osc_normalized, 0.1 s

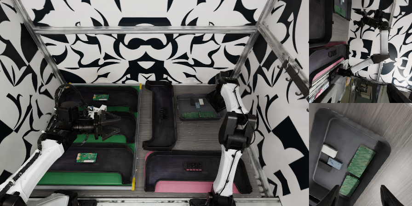R 485 -383 115, 21 -7 -97, -86 -49 -16, 62. L 267 104 280, 18 -96 -20, 15 -17 97, 72. Camera -104 -43 911, 61 -1 -79, -1 -100 1

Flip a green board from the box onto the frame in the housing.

[0.015, -0.017, -0.018, -0.012, 0.013, -0.113, -0.37, 0.000, 0.000, 0.000, 0.000, 0.000, 0.000, -0.59]
